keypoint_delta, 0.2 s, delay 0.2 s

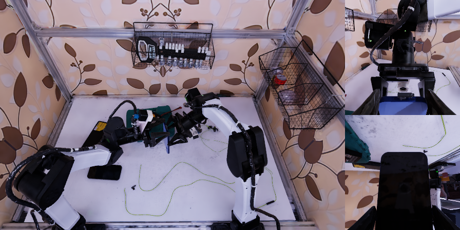R -13 703 474, -76 61 -23, 26 -3 -96, 71. L -30 640 470, 96 -1 28, 28 -2 -96, 62. Camera 895, 0 77 64, 100 -1 0

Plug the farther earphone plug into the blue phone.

R500502503509501483498506523 L500495501509497469493500529
